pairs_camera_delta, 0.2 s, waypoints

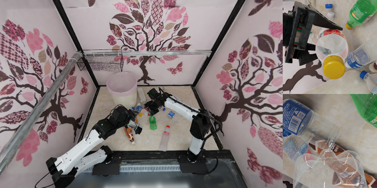R 51 142 836, -42 51 75, 50 82 -28, 58. L -43 154 704, 56 -6 83, -44 83 35, 55. Camera 897, -1 -64 -77

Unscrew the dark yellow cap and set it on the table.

R: position x=+1 y=+1 z=+1 rotation rx=+0.0 ry=+0.2 rz=-0.3 grip=-10 | L: position x=-1 y=+0 z=+2 rotation rx=+1.7 ry=-0.8 rz=+2.1 grip=-1
